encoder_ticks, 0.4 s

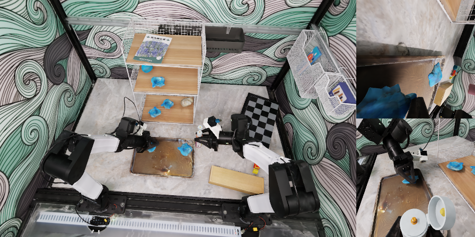R joints 12 82 37 6 -63 -26, 274 -88 158, 15 95 -29, 97 -20 -16, 28. L joints -16 92 33 7 41 -51, 283 105 48, 26 -76 -60, 21 -56 80, 0. Camera -132 -21 894, 56 3 -83, 6 -100 1
2188,2985,2464,2121,1334,1751,28,1864,3099,2418,2126,2510,1473,0

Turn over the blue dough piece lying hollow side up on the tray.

2188,2985,2464,2121,1334,1751,0,1865,3117,2411,2138,2488,1474,0
